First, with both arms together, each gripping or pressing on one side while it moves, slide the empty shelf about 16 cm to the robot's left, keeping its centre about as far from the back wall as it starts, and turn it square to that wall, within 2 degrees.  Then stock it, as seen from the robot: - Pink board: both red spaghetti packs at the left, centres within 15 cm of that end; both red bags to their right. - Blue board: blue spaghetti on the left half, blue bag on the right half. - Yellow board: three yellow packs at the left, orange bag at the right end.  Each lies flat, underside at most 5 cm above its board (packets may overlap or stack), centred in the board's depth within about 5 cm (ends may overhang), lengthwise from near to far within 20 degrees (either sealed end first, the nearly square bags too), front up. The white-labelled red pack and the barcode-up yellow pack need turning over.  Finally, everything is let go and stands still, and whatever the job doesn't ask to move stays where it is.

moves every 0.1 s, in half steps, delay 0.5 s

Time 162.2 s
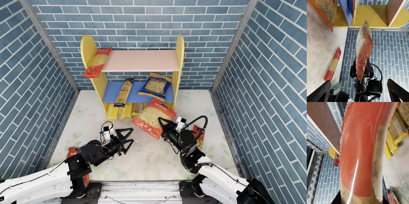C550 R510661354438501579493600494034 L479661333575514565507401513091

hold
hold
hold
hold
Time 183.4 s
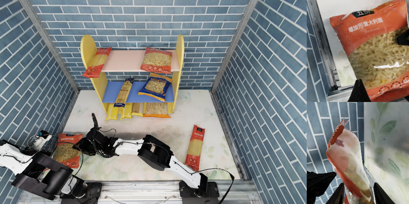C550 R398695329407537502537593497044 L371685318511591540597498478000

R502514499
R502508499
R503504501
R502504499
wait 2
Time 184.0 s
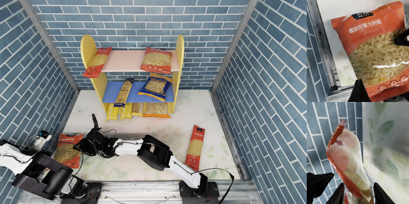C550 R398697329407538502538593497044 L371685318511591540597498478000

hold
hold
hold
R508502506
R518504509499502498490
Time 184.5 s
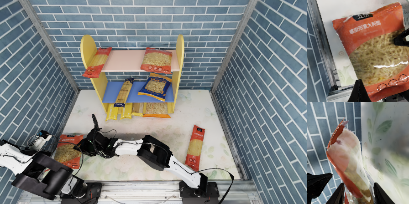C550 R398698329408538502538592497044 L371685318511591540597498478000

R533498518499504498490
R546482525500504500490
R561448543501508504490
R570404559504510511490
R573366567508512518490
R577364567508514518490
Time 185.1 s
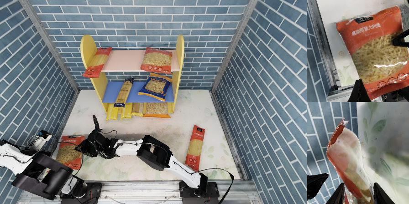C550 R400702328409541501541591496044 L371685318511591540597498478000

R582376555508516516490 L500502500500498500500
R587396545504518513490 L499502503500496500500
R599410531503524509490 L504504524502486499540
R606416526503530508490 L510508543504480499540
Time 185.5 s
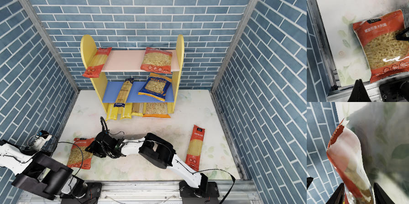C550 R411709332413549504548587491044 L371685318511591540597498478000

R613412524503534508490 L533508586508468499540
R616404525503538509490 L553508615512456498540
R618402526503540509490 L580496634522450491540
R621408523503542508490 L588484637530442482527
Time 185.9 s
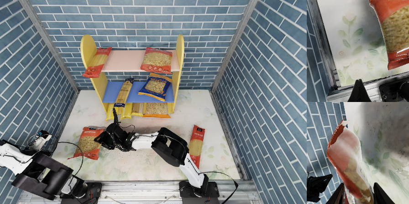C550 R425698340412546513545589488044 L371685318511591540598498479007

R623420522499542504490 L610470628537440467511
R628436519497542499490 L627458622544440456500
R632448517494542496490 L648444598546446441500
R636456516494544494490 L657432581544450429500
